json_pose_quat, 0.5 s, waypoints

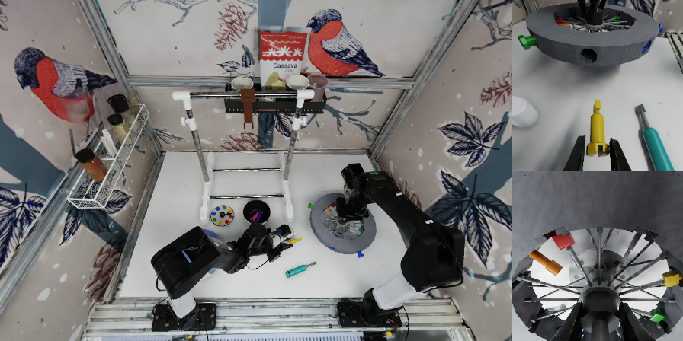R 297 -261 130, 2 0 -100, -15 -99 -1, 32. L 224 -51 77, 25 -88 -39, -96 -28 3, 19. Camera -93 87 894, 63 -2 -77, -1 -100 1
{"right": {"position": [0.297, -0.261, 0.130], "rotation": [0.002, -0.997, 0.076, -0.010], "gripper": 0.032}, "left": {"position": [0.224, -0.051, 0.077], "rotation": [0.340, 0.674, -0.493, 0.432], "gripper": 0.019}}

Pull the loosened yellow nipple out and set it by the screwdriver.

{"right": {"position": [0.297, -0.260, 0.130], "rotation": [-0.001, -0.994, -0.105, -0.009], "gripper": 0.000}, "left": {"position": [0.189, -0.017, 0.042], "rotation": [0.330, 0.743, -0.389, 0.434], "gripper": 0.000}}
